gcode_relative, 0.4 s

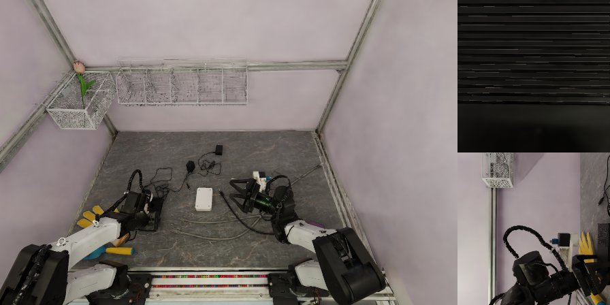R 267 -85 195, 43 90 -1, -1 0 -100, 91. L 236 259 14, 42 -2 -91, -5 -100 0, 66. Camera -121 -73 878, 64 0 -77, 0 -100 -1

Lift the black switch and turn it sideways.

T1 G91 G1 X27.5 Y0.9 Z3.5 A0.0 B0.1 C0.0 S91.9
T2 G91 G1 X1.7 Y-5.1 Z22.1 A-1.7 B-1.2 C0.7 S25.4
